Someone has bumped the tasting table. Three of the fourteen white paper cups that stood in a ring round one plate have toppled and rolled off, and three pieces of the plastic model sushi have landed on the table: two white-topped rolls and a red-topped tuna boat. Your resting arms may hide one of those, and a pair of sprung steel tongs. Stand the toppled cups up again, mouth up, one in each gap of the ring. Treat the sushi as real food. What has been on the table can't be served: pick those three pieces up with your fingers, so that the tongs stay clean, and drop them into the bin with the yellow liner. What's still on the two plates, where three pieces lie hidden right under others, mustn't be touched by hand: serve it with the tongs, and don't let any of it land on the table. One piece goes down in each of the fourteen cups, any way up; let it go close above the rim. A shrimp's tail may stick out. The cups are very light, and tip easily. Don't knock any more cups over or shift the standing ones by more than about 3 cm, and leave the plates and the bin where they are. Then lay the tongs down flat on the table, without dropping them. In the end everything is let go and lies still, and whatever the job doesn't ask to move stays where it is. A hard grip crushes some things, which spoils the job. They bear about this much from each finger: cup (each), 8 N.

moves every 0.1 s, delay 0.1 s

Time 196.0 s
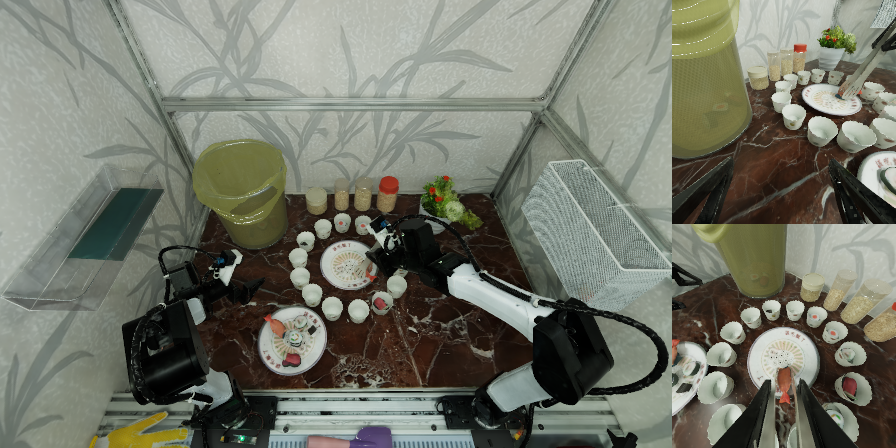C550 R525676373443560556570501571029 L441691367565530570573500432094

R504473494496500497500
R505466495497500498500
R506465495497501498500
R512472493493504495500
R517478492489506492500
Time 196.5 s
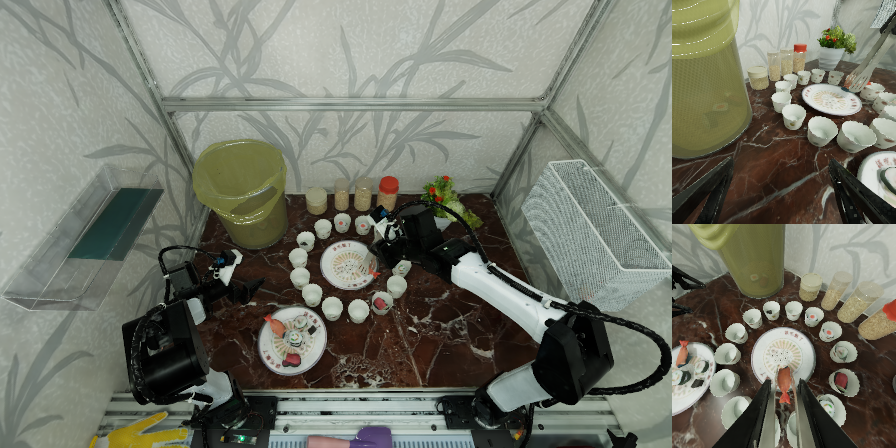C550 R526666373446565553571501570029 L441691367565530570573500432094

R524486492484509488500
R528493491479511484500
R530499491477512483500
R533502490476513482500
R535505491477514483500
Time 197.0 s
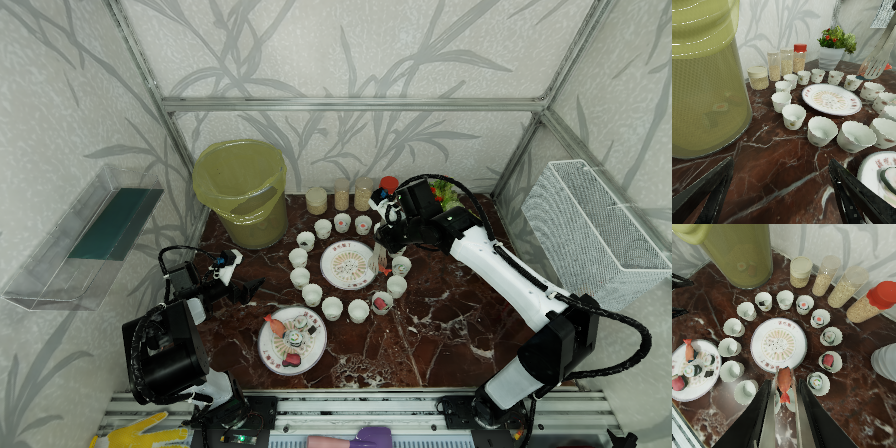C550 R530658374462581545579503562029 L441691367565530570573500432094

R535505491477514483500
R530506494481512485500
R525506496484511488500
R518510497490507492500
R513511500495505496500
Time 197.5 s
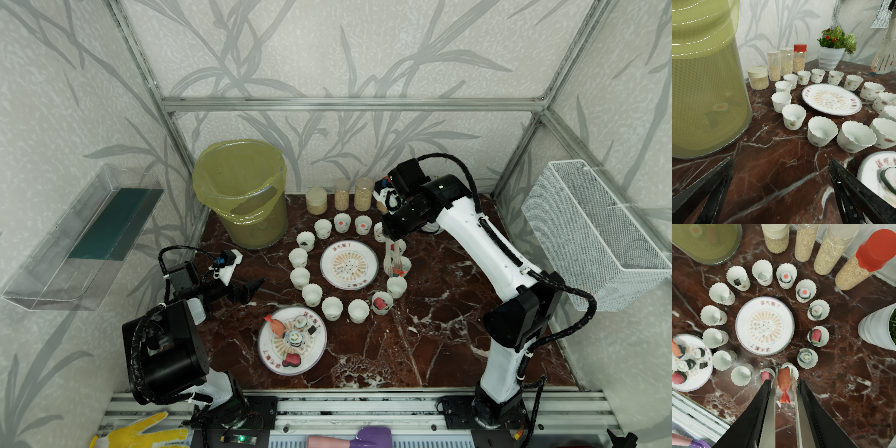C550 R537659377480593532586501550029 L441691367565530570573500432094

R511514497497503497500
R510517495497502498500
R508511496
R507500498
R506491500503501501500
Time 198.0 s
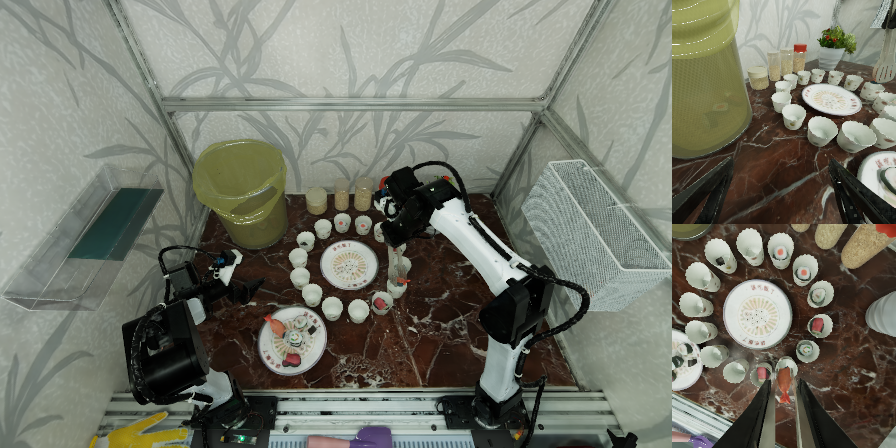C550 R538667376485595527587500549029 L441691367565530570573500432094

R506490499503501501500
R506490498
R507491497
R506491497
R505492497
